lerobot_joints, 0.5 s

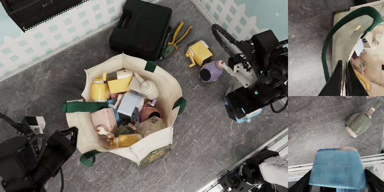R joints -11 73 74 -90 3 -4, 185 -347 206, 1 -4 -100, -12 -99 4, 85. L joints -20 87 62 -17 26 -42, 371 96 187, 48 -62 -62, 0 -71 71, 5. Camera 160 1 820, 29 -18 -94, -53 -85 0
{"right_j1.pos": -11.3, "right_j2.pos": 72.7, "right_j3.pos": 74.4, "right_j4.pos": -89.8, "right_j5.pos": 3.2, "right_j6.pos": -4.2, "right_grip.pos": 89, "left_j1.pos": -20.4, "left_j2.pos": 87.1, "left_j3.pos": 61.7, "left_j4.pos": -17.3, "left_j5.pos": 26.1, "left_j6.pos": -41.8, "left_grip.pos": 5}

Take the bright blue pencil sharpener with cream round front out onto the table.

{"right_j1.pos": -15.7, "right_j2.pos": 83.8, "right_j3.pos": 65.8, "right_j4.pos": -87.6, "right_j5.pos": 5.1, "right_j6.pos": -14.8, "right_grip.pos": 83, "left_j1.pos": -20.4, "left_j2.pos": 87.1, "left_j3.pos": 61.6, "left_j4.pos": -17.3, "left_j5.pos": 26.1, "left_j6.pos": -41.8, "left_grip.pos": 0}
